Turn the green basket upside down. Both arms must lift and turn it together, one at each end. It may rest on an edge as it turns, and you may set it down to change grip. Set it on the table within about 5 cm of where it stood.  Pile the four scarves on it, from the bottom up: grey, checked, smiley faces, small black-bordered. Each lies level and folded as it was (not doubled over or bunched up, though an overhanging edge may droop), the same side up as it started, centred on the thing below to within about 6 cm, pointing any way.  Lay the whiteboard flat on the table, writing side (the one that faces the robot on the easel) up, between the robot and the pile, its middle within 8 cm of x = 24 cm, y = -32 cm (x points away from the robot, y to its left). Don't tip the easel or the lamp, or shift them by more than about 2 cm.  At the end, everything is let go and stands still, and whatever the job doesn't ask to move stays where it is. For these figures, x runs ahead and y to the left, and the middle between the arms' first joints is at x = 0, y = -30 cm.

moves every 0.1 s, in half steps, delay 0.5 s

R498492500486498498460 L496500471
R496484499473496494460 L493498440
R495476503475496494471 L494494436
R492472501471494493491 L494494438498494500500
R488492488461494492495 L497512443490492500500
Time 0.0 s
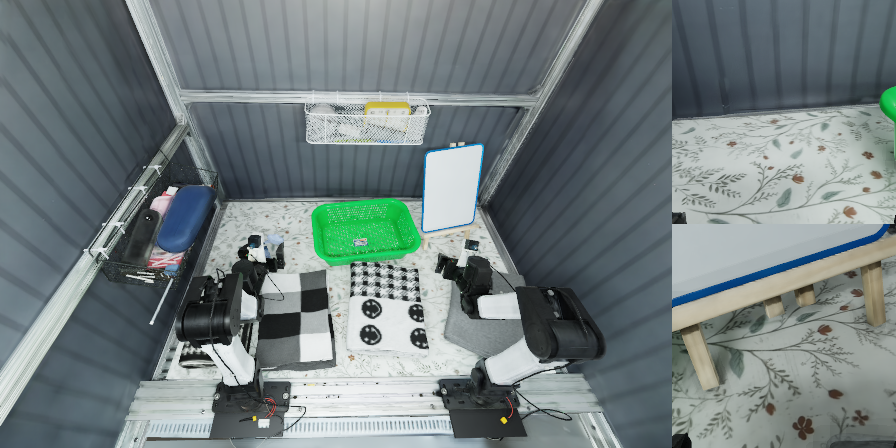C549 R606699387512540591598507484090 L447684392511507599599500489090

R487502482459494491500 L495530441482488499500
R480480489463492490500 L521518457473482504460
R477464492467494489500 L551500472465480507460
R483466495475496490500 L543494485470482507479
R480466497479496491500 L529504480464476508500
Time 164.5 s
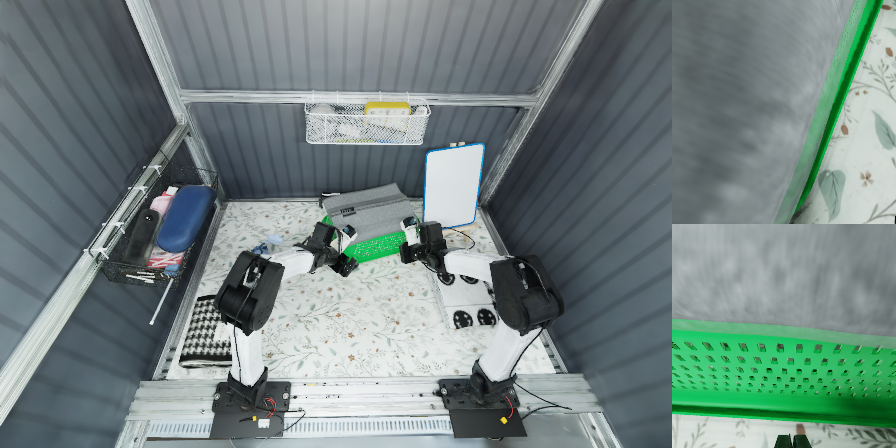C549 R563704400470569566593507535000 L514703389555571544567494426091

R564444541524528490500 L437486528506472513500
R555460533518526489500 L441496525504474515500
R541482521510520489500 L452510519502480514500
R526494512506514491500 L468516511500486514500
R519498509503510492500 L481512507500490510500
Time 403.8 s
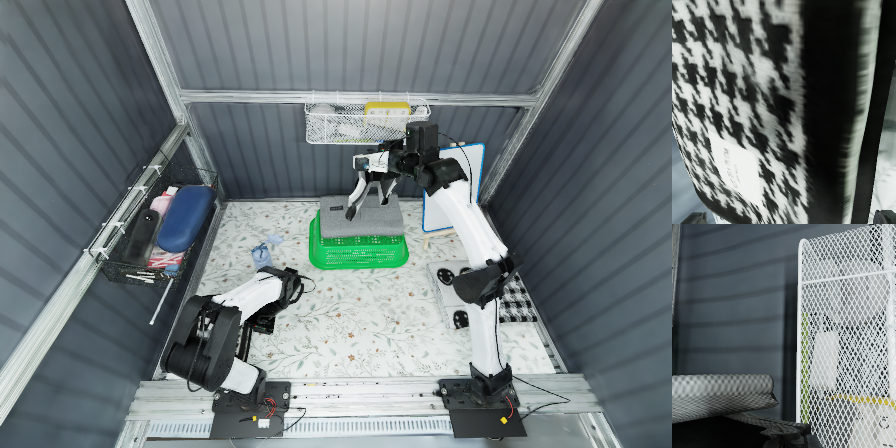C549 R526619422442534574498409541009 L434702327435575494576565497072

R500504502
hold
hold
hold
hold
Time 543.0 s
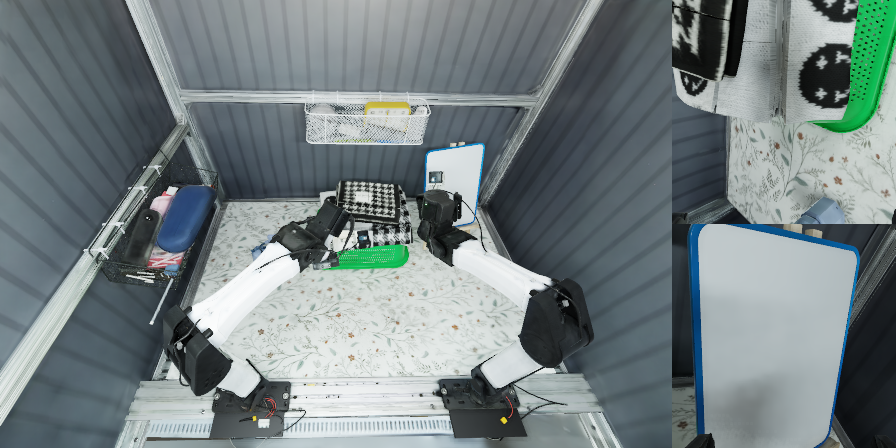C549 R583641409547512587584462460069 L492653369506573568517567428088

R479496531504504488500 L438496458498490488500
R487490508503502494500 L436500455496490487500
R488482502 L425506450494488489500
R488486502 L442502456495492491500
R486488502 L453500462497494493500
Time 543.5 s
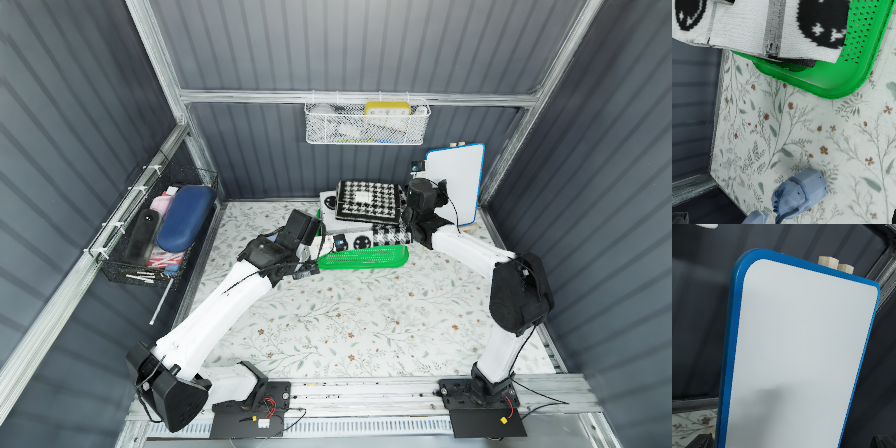C549 R579642421552507585577453457069 L480652363506572569526566429088

R486490502 L460506469497496495500
R488492502 L458508471497494495500
R491496503 L464504472497494495500
R497502504 L472500475
R499506504 L477500478498498498500
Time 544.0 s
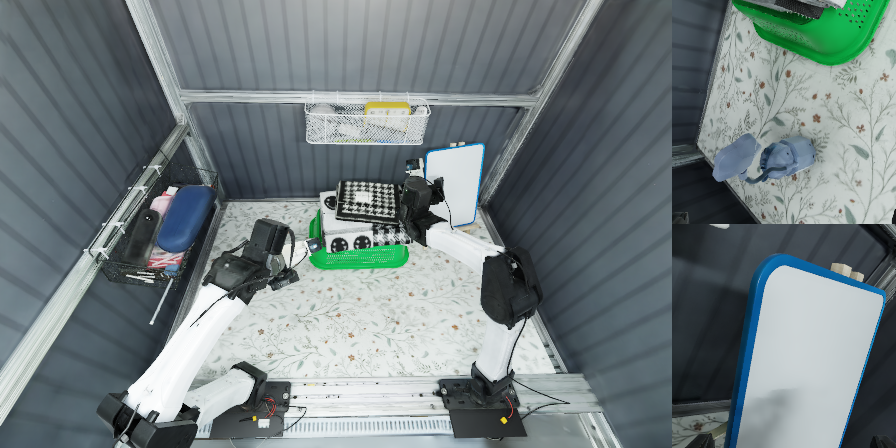C549 R579643423554505584574450455069 L468651356506572569537563432088

R500508502 L481502481
R500504502 L483504481498498498500
L482502483
L480502483498498498500
L484502485
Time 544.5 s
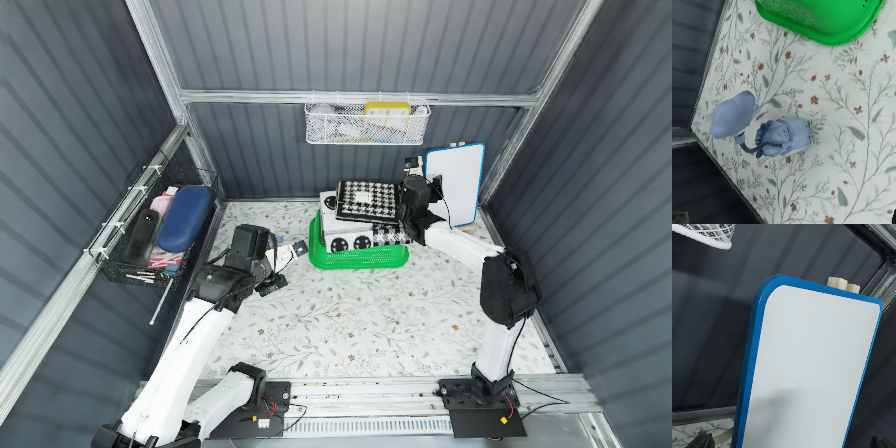C549 R577641423553503585575451455069 L460651352505572569542561433088

L492502487
L498504489
L498504489
L497504491
L497502491
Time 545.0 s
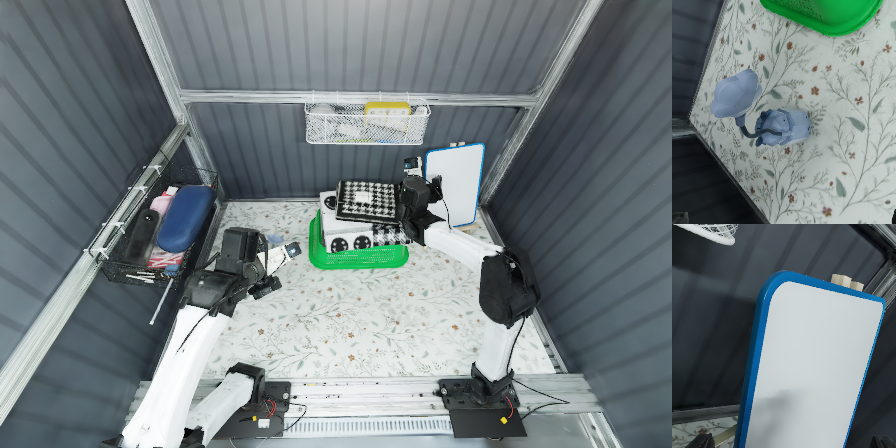C549 R577641423553504585575451455069 L457651351504572569545561434088

L497500493
L497500495
hold
hold
hold
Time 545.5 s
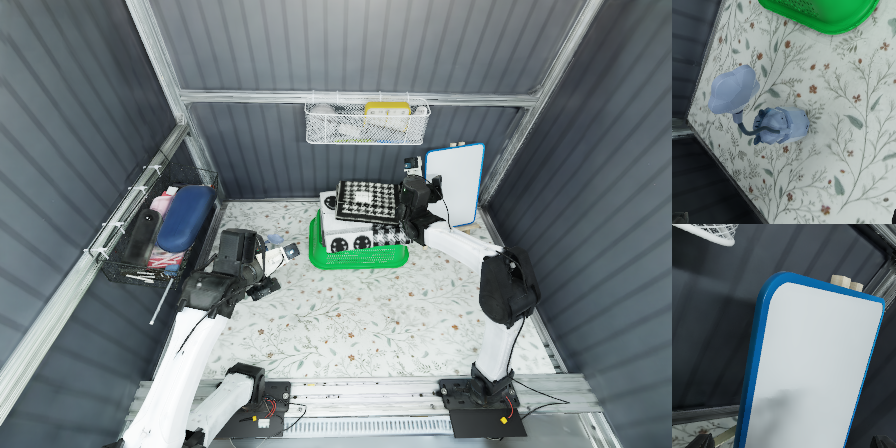C549 R577641423553503585575451455069 L456652350505572569544560434088

hold
R507504519
R514506539498504498500
R523508556
R532512564496506497500
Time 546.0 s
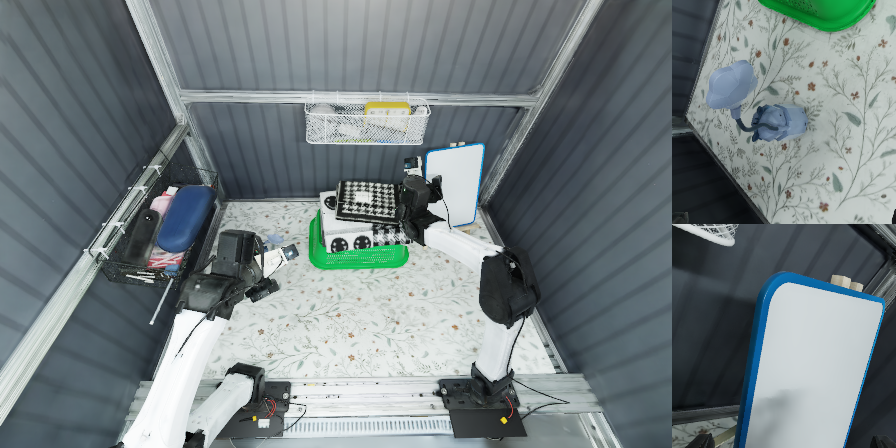C549 R577641423553503585575451455069 L456652349505573569544560433088

R543510561496504499500
R544506558
R539506547
R534508540496500499500
R524508516498500510490
R515506496503500521490
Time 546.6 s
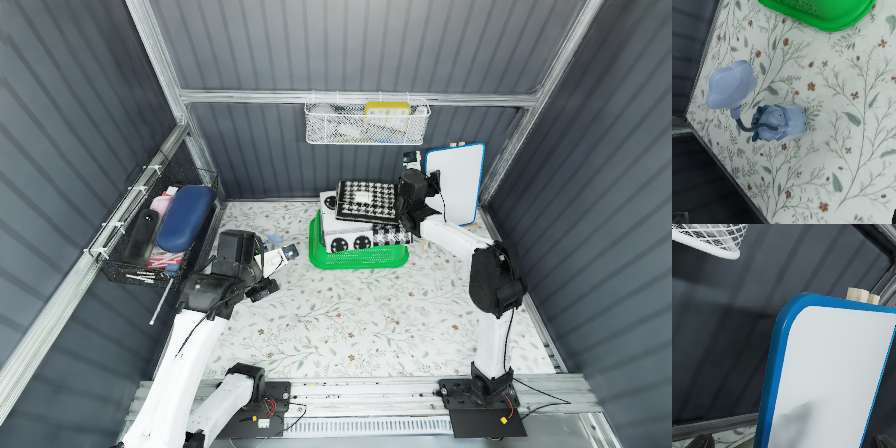C549 R580642433556503583573451452069 L456652349505573569544560433088

R513494472510500536494
R516476452516502549500
R520458436521504556500
R524444425527506559500
R524448425525504561500
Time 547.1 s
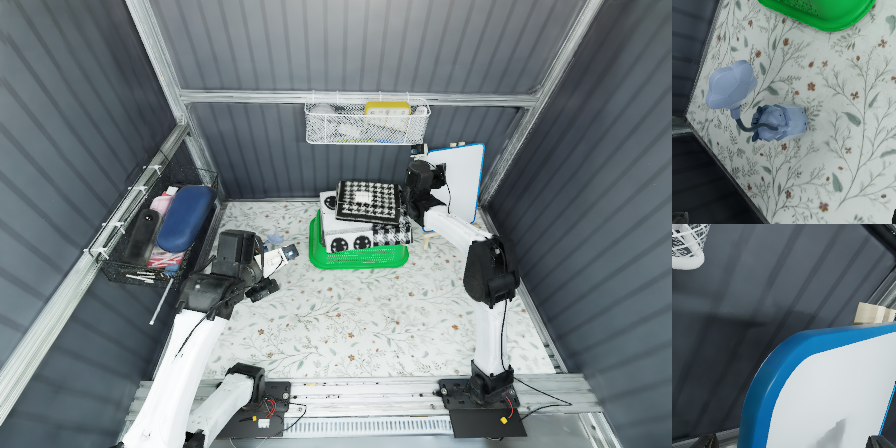C549 R586642440557504582573452451063 L456652349505573569544560433088

R520464428523502560500
R517474432519502562500
R517480432517504561500
R517482432515504561504
R519486432512504563500
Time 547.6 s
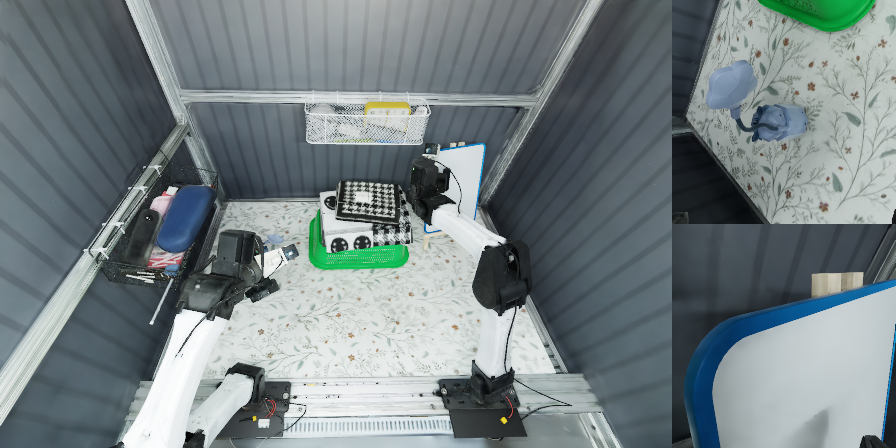C549 R588639432556513582582480447060 L456652349505573569544560433088

R519490432510504562500
R519496434508506562500
R521502434504506563500
R527504433500508563500
R529506432498510562500
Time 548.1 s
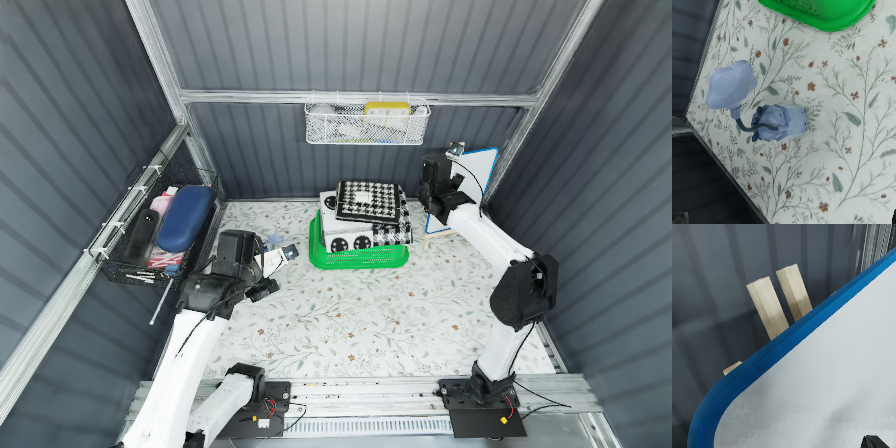C549 R589634423551522583584511446062 L456652349505573569544560433088

R532504428496512562500
R530504426492514562500
R528504424488514561500
R527508421483516558500
R527516417479514557500
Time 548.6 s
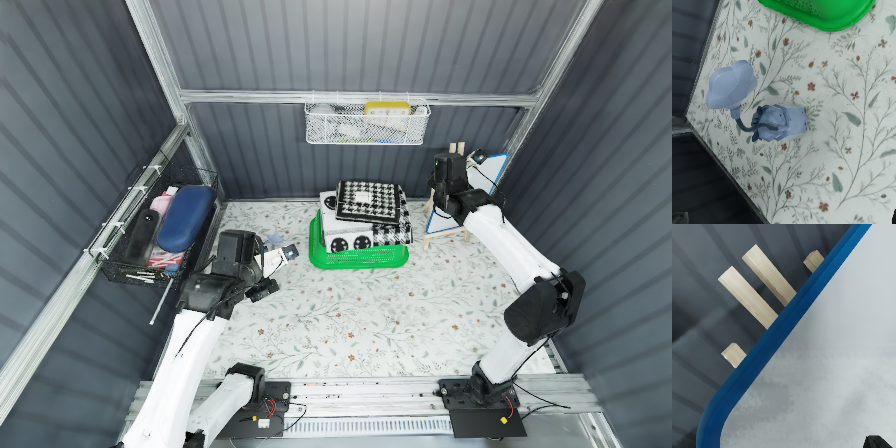C549 R589633413541536584573542446063 L456652349505573569544560433088

R523524408473514552492
R520528402468514552492
R518528402467514543487
R518528402468514537491
R518526410471514528484
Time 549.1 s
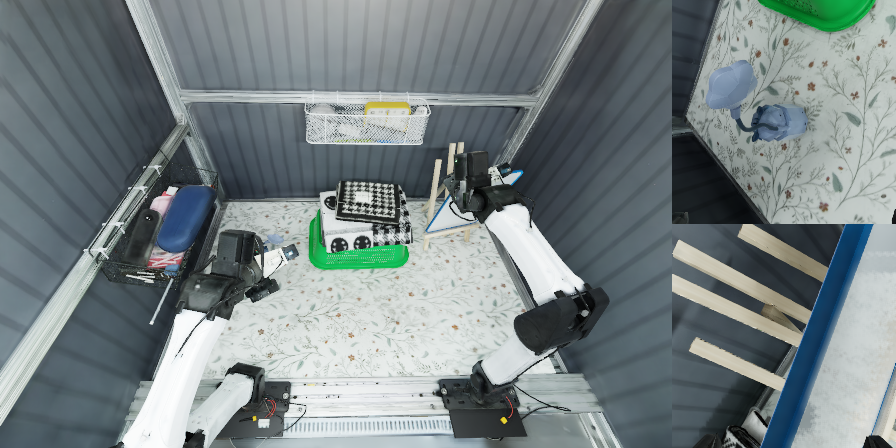C549 R595634402531556577548560437063 L456652349505573569544560433088

R521520418474514522488
R513506441485510516494
R509494459494506511500
R504488472499504506500
R506484477503504505500
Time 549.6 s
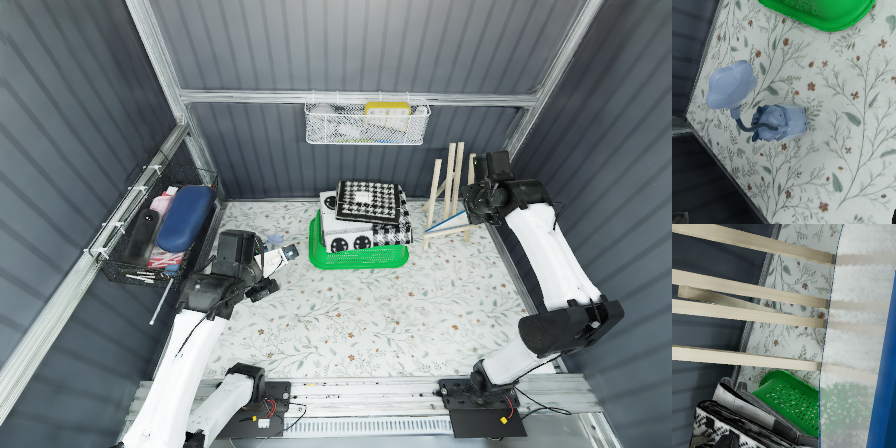C549 R599641389521577561528555421043 L456652349505573569544560433088

R507482479504504503464
R507484481504504503464
R507486483504504503485
R506490489502502500495
R505494495502502498495
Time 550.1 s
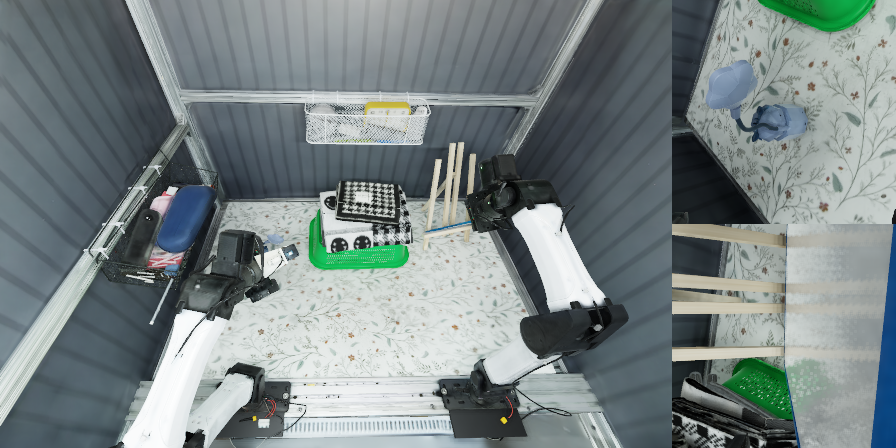C549 R600643384518582554523549416037 L456652349505573569544560433088

R504498499502502498495
R505486495498502498495
R504474488494502497495
R505454497498502498495
R502444511502500498495
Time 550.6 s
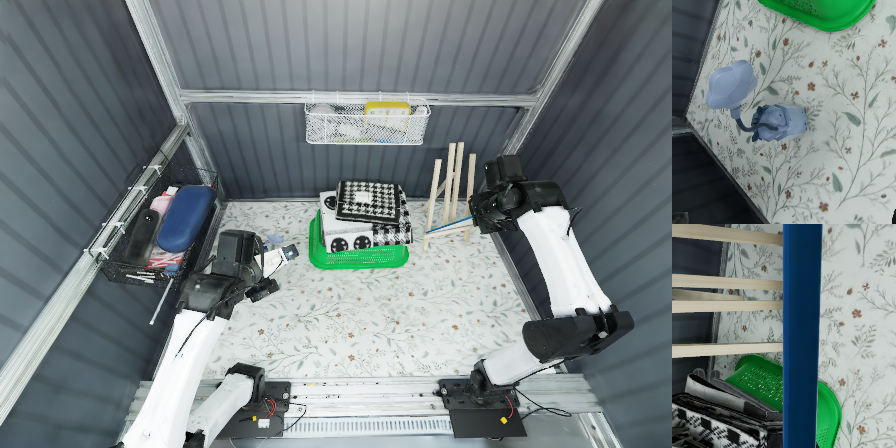C549 R600641381517582554521551416006 L456652349505573569544560433088

R501470518
R501496516
R502514511492500497495
R502514512494500497495
R499508516
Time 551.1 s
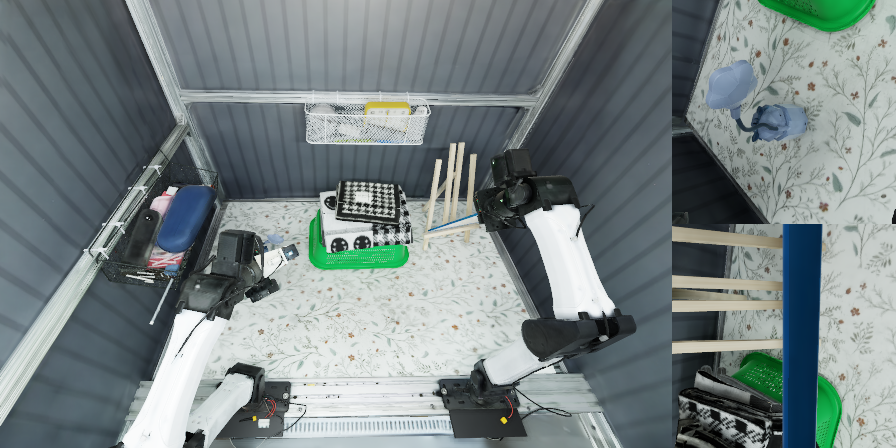C549 R601633379517581556520553417006 L456652349505573569544560433088

R501504518
R501502516
R500500512
R501496508
R501492506
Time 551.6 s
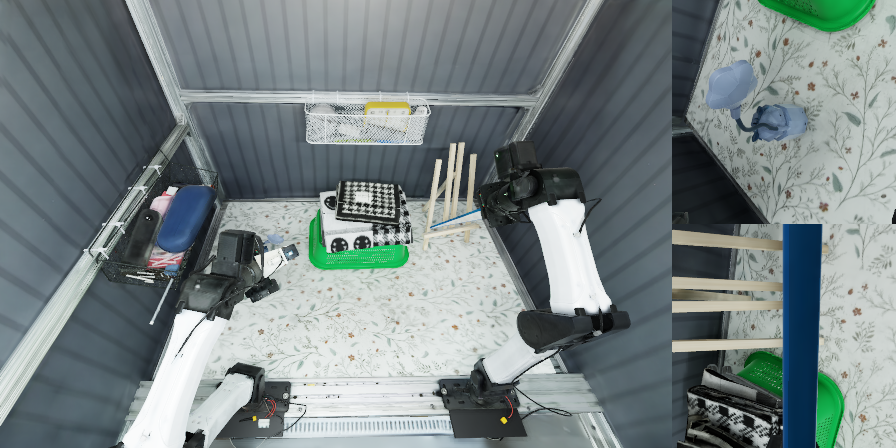C549 R601632379517582554520551416006 L456652349505573569544560433088

R501494506
R501496504
hold
hold
hold
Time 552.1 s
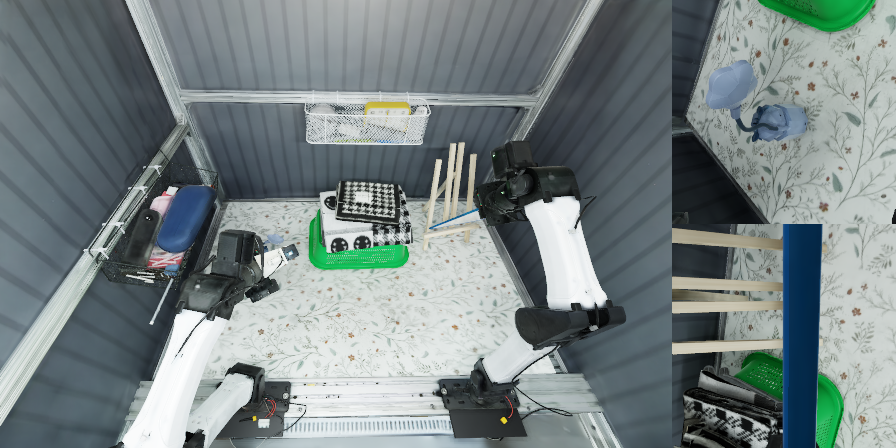C549 R601633380517583553520550416006 L456652349505573569544560433088

hold
hold
R482474483506494485495
R466444470513488470495
R453420454522482461495
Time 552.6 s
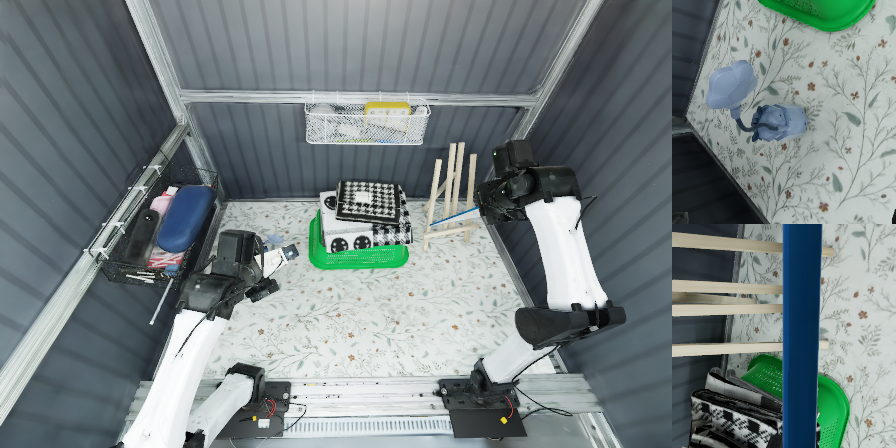C549 R601632381518582555520552417006 L456652349505573569544560433088

R447402441529478460495
R461396429535480461495
R469398428539480462495
R471408431538480464495
R468420434538478466495
R467432440538478467495
R469438442539478470495
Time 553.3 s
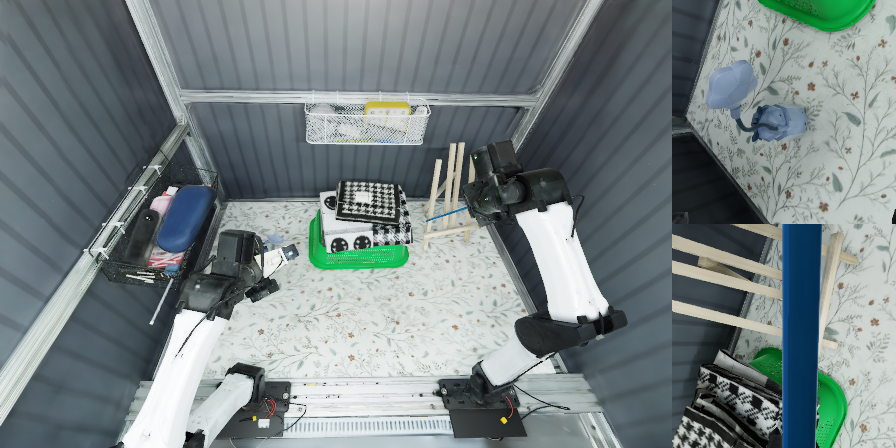C549 R589622376523570567542555428006 L456652349505573569544560433088

R486452461530488478495
R487456457531486483495
R482462450531482483495
R470476434532472479495
R471476431531468481495
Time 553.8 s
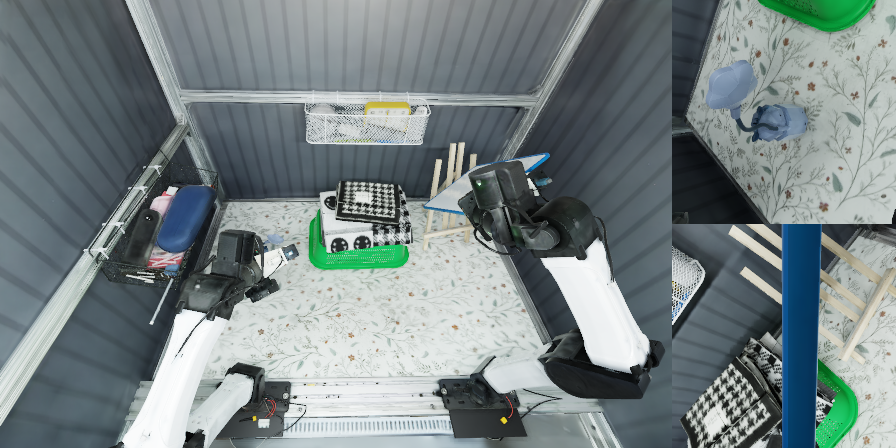C549 R578609362518549586567558453006 L456652349505573569544560433088

R478486436531470481495
R477498440530470478495
R473518443526470476495
R468528446524468474495
R467540450521470471495
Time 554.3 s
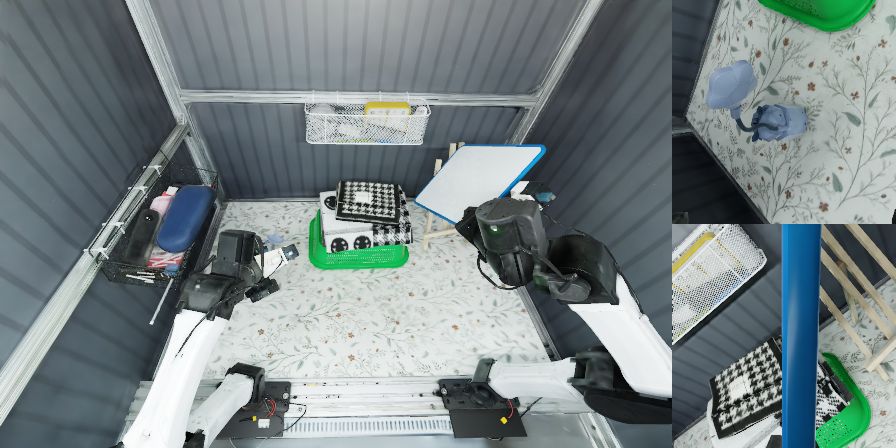C549 R572605351506533594580556476006 L456652349505573569544560433088

R469546453519470469495
R478530470514482478495
R476536472514480474495
R472544471515480472495
R478538474512482478495
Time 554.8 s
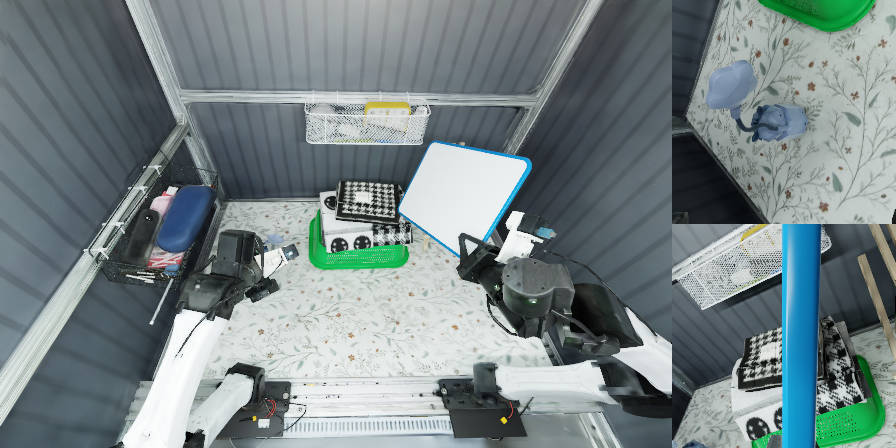C549 R566610336481517597590543510006 L456652349505573569544560433088

R472544471511480471495
R471548469513478470495
R465564464514474462495
R463570464515472456495
R465566466515474456495
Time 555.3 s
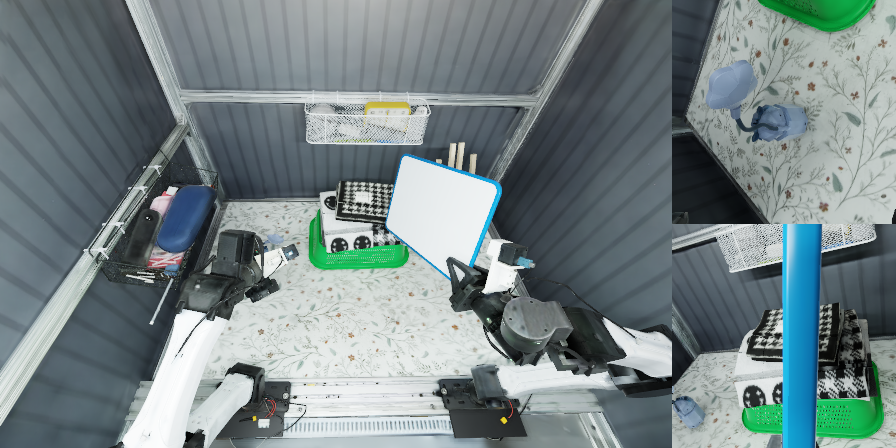C549 R561619330469513594593526527006 L456652349505573569544560433088

R465564466517476456495
R467562468515476456495
R468562471515478454495
R470560473515478454495
R468566473514478450495
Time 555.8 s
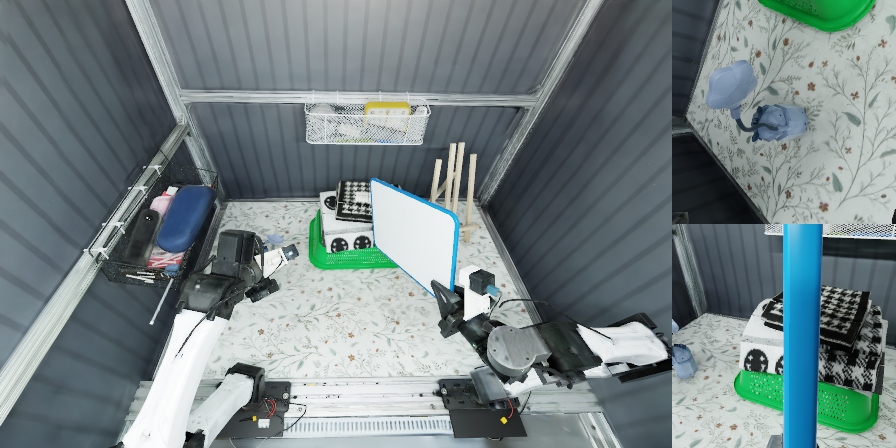C549 R553632324457514589590497544006 L456652349505573569544560433088

R470568475514478448495
R472568475512478447495
R477570478513480445495
R481568481513482445495
R484568483511482443495
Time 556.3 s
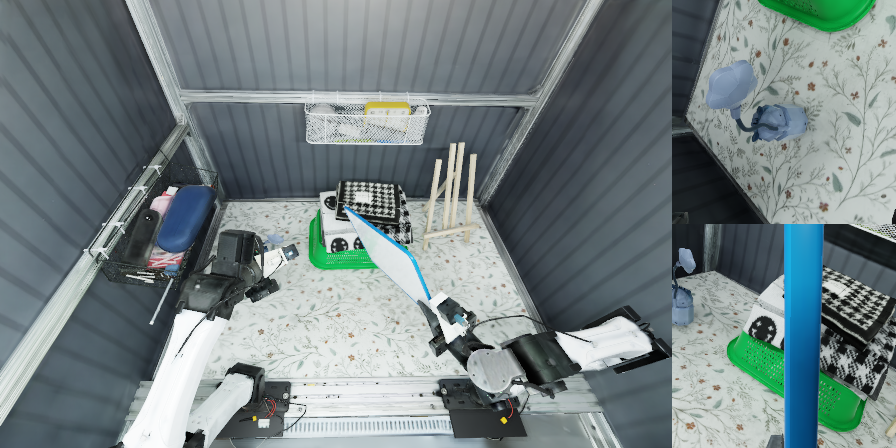C549 R549642319452518586580470552006 L456652349505573569544560433088

R490568486511484441495
R493566491509486441495
R499566494507486440495
R503564496505488442495
R506560499505490442495
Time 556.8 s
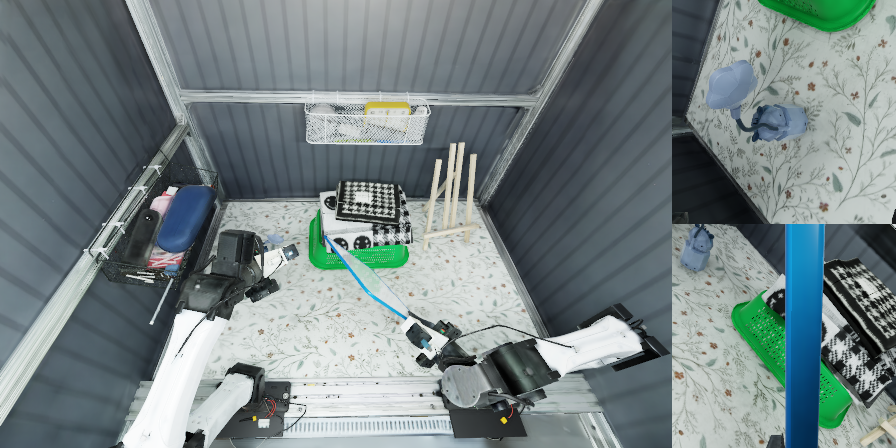C549 R543654316450527582558440555006 L456652349505573569544560433088

R511556506505494442495
R513552508503496442495
R511542510503498446495
R509532509502498450495
R498526514502498472495
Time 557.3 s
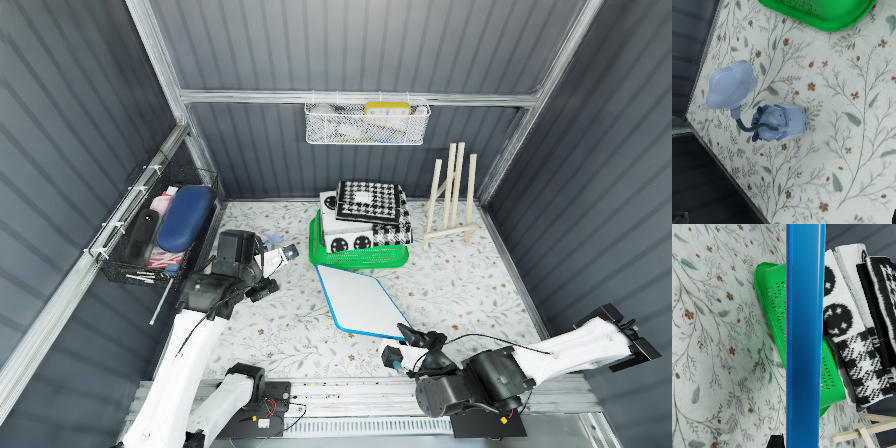C549 R540664314454538580530422555006 L456652349505573569544560433088

R491524519506498491495
R494528523506500501495
R500534524508502501495
R504530523508502501495
R501516516506502503495
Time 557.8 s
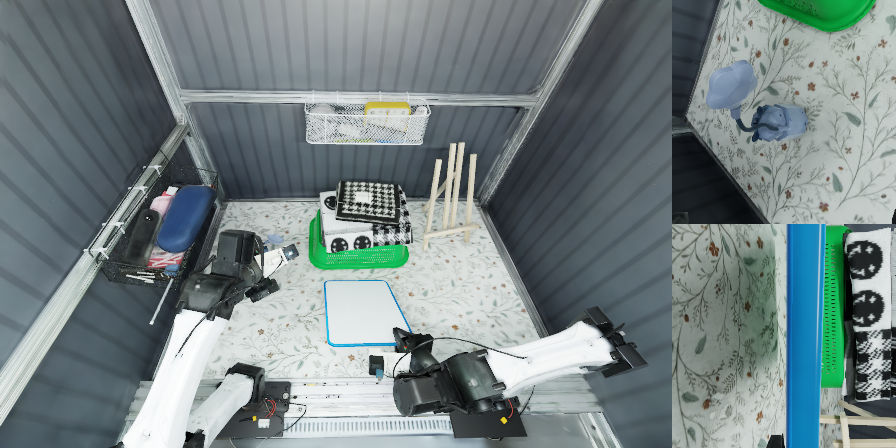C549 R540674315466550580500415553006 L456652349505573569544560433088

R504512515506502503495
R506508513504502503495
R512512512
R514512512504504501495
R513512510
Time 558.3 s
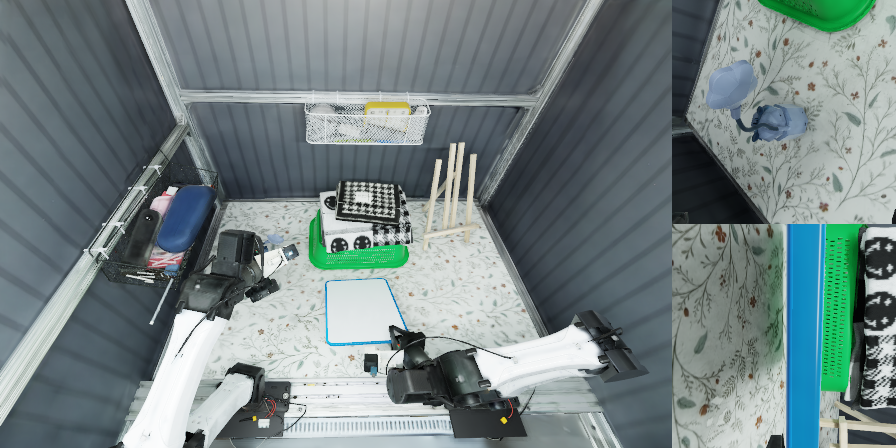C549 R540682319468548582496413550006 L456652349505573569544560433088

R512512512504506501495
R513510510
R511506508
R509504506
R509502506
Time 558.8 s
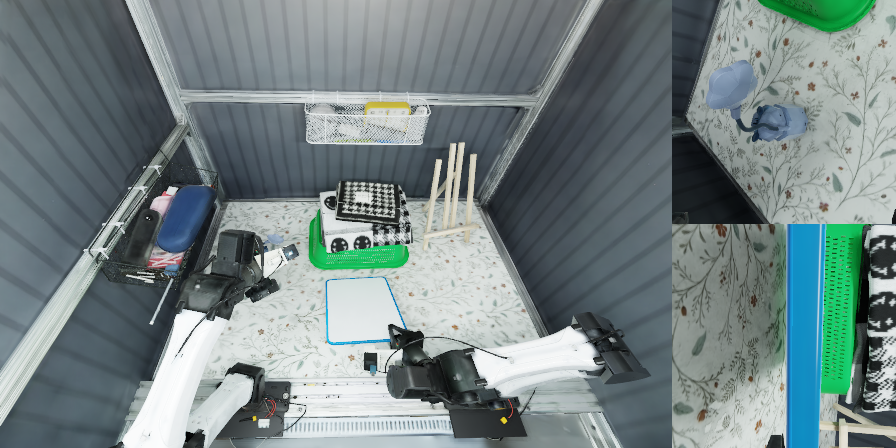C549 R540684321468547582495413548006 L456652349505573569544560433088

R511502506
R511502506
R509502506
R506500503
R504500503
